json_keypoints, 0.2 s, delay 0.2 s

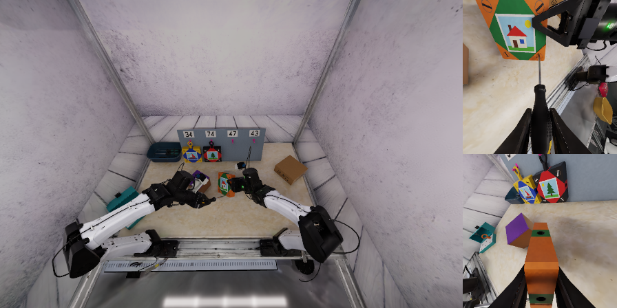R 297 -66 161, 56 64 -53, 42 -77 -48, 30. L 169 56 192, 14 -66 -74, -51 -69 52, 25. Camera -142 -67 893, 66 0 -75, 0 -100 0
{"right": {"points": [230.5, -141.8, 224.9, 287.0, -46.4, 172.7, 307.8, -84.8, 148.7]}, "left": {"points": [152.5, 135.0, 280.8, 158.1, 40.3, 203.9, 180.9, 71.1, 180.7]}}

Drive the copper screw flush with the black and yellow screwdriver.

{"right": {"points": [229.8, -142.3, 224.2, 291.2, -56.2, 166.6, 299.8, -71.3, 156.7]}, "left": {"points": [134.8, 118.2, 284.4, 163.2, 46.8, 191.8, 179.8, 57.8, 190.5]}}
